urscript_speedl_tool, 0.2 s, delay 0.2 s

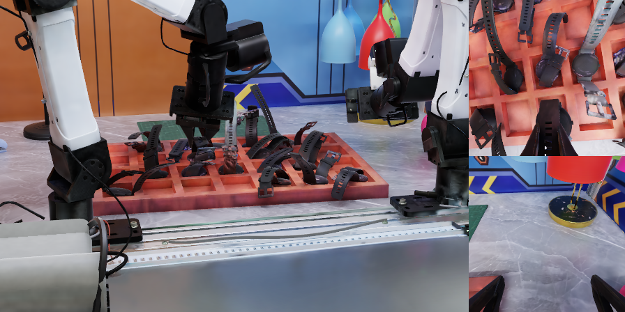R 289 389 1545, -5 40 92, 100 -4 7, 96. L -61 369 1246, -12 89 44, 99 12 1, 19. Camera 471, 0 30 95, 100 0 0

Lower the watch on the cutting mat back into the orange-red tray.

speedl(in_tool([0.000, 0.000, 0.000, 0.00, 0.00, 0.00]), a=5) # right
rq_move(0) # right
speedl(in_tool([-0.015, 0.005, 0.025, 0.00, 0.01, -0.01]), a=5) # left
rq_move(216) # left
